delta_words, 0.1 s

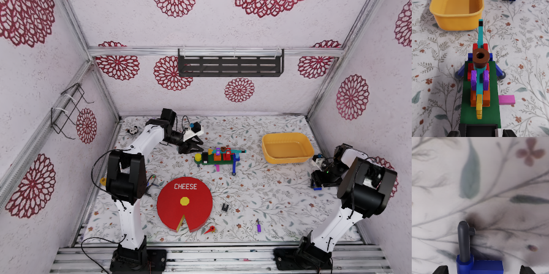R 525 861 424, -6 100 0, 99 6 9, 55. L -22 714 537, 86 51 2, 3 0 -100, 32. Camera 885, 0 77 64, 100 0 0

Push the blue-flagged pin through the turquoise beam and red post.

R left 2 down 8 near 3 cw 1 open 1 L right 0 tipaway 0 open 1
